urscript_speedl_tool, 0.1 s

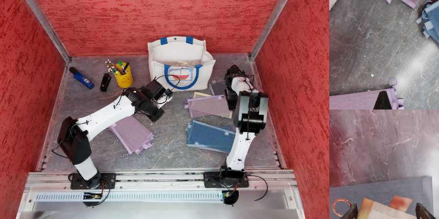R 364 962 539, 28 96 5, 10 2 -99, 70. L -42 835 418, 25 94 23, 66 0 -75, 0. Camera 982, -1 88 47, 100 1 0

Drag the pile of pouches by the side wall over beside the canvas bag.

speedl(in_tool([0.000, 0.000, 0.000, 0.00, 0.00, 0.00]), a=5) # right
rq_move(67) # right
speedl(in_tool([0.000, 0.000, 0.000, 0.00, 0.00, 0.00]), a=5) # left
rq_move(255) # left
